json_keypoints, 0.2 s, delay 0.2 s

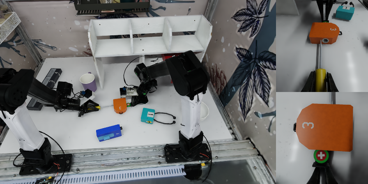R 285 -81 15, -10 47 -88, 99 15 -3, 7. L 273 120 21, 11 -86 -50, -99 -14 1, 19. Camera -227 -69 712, 65 -5 -76, -8 -100 -1
{"right": {"points": [297.0, -137.6, 120.1, 272.0, -82.8, 15.4, 298.4, -78.9, 14.6]}, "left": {"points": [259.4, 223.7, 80.6, 254.0, 117.9, 21.1, 292.2, 123.1, 20.8]}}

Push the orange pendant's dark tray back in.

{"right": {"points": [297.6, -114.3, 126.4, 274.3, -55.2, 23.8, 299.5, -51.2, 23.5]}, "left": {"points": [259.3, 223.6, 80.8, 263.1, 119.0, 21.3, 282.9, 121.7, 21.1]}}
